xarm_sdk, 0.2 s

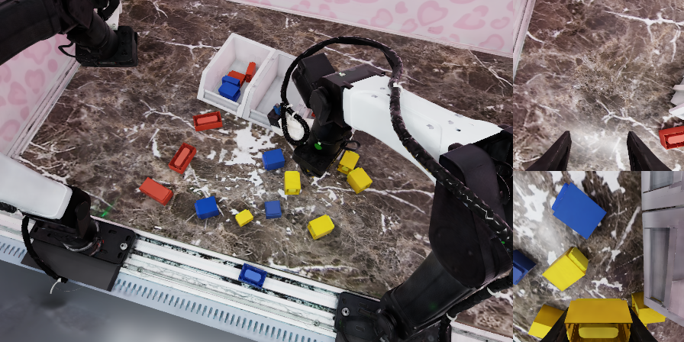R 254 -101 78, 4 4 -100, 93 -37 2, 47. L 336 334 151, 38 12 -92, 29 -96 0, 51. Camera -93 -75 714, 42 11 -90, 27 -96 1
right.set_servo_cartesian([253.9, -100.7, 77.5, 179.0, -3.1, 68.4])
right.set_gripper_position(440)
left.set_servo_cartesian([335.9, 333.7, 151.1, 180.0, -23.5, 17.1])
left.set_gripper_position(481)

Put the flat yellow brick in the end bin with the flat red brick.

right.set_servo_cartesian([286.4, -94.8, 93.2, 180.6, -2.9, 70.7])
right.set_gripper_position(29)
left.set_servo_cartesian([335.8, 333.7, 151.0, 179.9, -23.4, 17.1])
left.set_gripper_position(480)
